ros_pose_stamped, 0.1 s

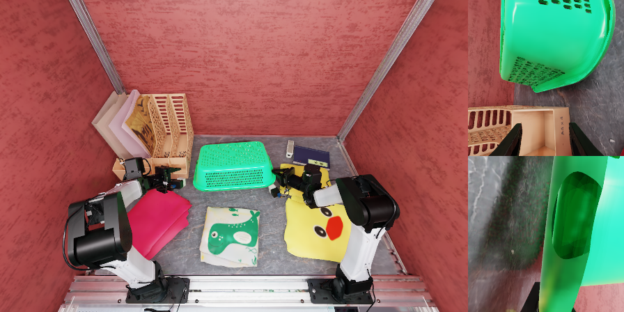R 449 -136 64, 65 69 -32, 24 21 95, 10. L 402 295 106, 60 -61 -52, -65 0 -76, 46. Camera -54 59 797, 63 -1 -77, 0 -100 1
right_pose: {position: {x: 0.4489, y: -0.1358, z: 0.0643}, orientation: {x: 0.309, y: 0.750, z: 0.546, w: 0.207}}
right_gripper: {position: 0.0103}
left_pose: {position: {x: 0.4024, y: 0.2947, z: 0.1063}, orientation: {x: -0.515, y: 0.703, z: -0.485, w: 0.075}}
left_gripper: {position: 0.0464}

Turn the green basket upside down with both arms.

right_pose: {position: {x: 0.4505, y: -0.1432, z: 0.0416}, orientation: {x: 0.296, y: 0.763, z: 0.518, w: 0.248}}
right_gripper: {position: 0.0043}
left_pose: {position: {x: 0.3765, y: 0.3504, z: 0.0953}, orientation: {x: -0.682, y: 0.626, z: -0.378, w: 0.018}}
left_gripper: {position: 0.0468}
